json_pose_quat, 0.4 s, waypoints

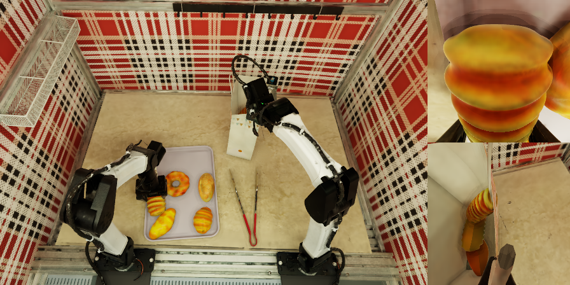R 451 -156 261, 67 -19 -72, -28 -96 0, 2. L 214 232 31, -18 -3 -98, 18 -98 -1, 60. Camera -125 15 970, 53 0 -85, 2 -100 1
{"right": {"position": [0.451, -0.156, 0.261], "rotation": [0.053, 0.918, -0.130, 0.371], "gripper": 0.002}, "left": {"position": [0.214, 0.232, 0.031], "rotation": [0.006, 0.992, 0.091, -0.091], "gripper": 0.060}}

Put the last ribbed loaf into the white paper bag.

{"right": {"gripper": 0.000}, "left": {"position": [0.214, 0.231, 0.031], "rotation": [0.006, 0.992, 0.090, -0.090], "gripper": 0.045}}
